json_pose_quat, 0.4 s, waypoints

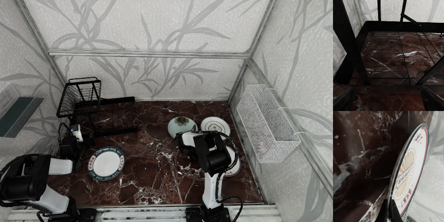R 269 -346 35, -3 -76 -64, 4 -65 76, 5. L 385 348 90, 92 15 -37, 18 -98 4, 95. Camera -136 -85 902, 66 -3 -75, -2 -100 3
{"right": {"position": [0.269, -0.346, 0.035], "rotation": [0.421, 0.907, 0.013, -0.020], "gripper": 0.005}, "left": {"position": [0.385, 0.348, 0.090], "rotation": [0.034, -0.824, -0.085, -0.560], "gripper": 0.095}}

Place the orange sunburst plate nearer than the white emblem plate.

{"right": {"position": [0.275, -0.350, 0.042], "rotation": [0.437, 0.900, 0.005, 0.000], "gripper": 0.000}, "left": {"position": [0.386, 0.348, 0.090]}}
